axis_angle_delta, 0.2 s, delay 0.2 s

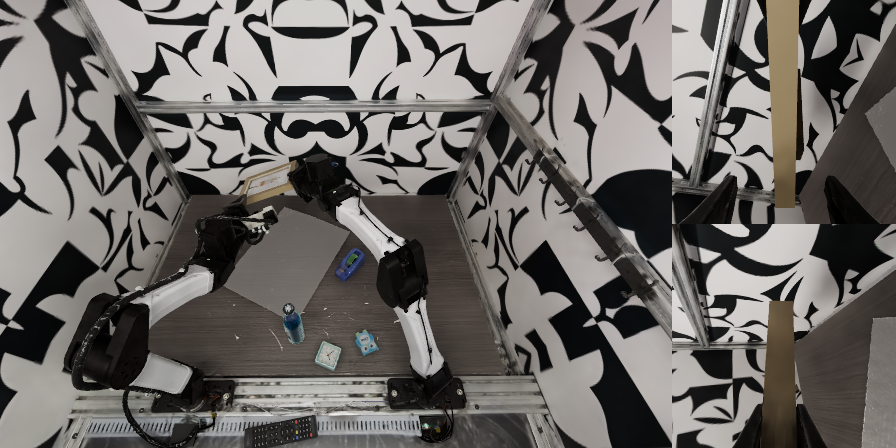R 547 66 293, 72 60 -36, -15 -37 -92, 20. L 454 190 261, 99 -13 -10, -14 -34 -93, 62. Camera -129 -56 887, 63 -2 -77, -1 -100 1

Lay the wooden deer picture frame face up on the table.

right position: 0.0 0.0 0.0; gripper: 0.0
left position: 2.4 -0.4 -0.1; rotation: -0.78 -0.26 0.57 0.7; gripper: 6.2
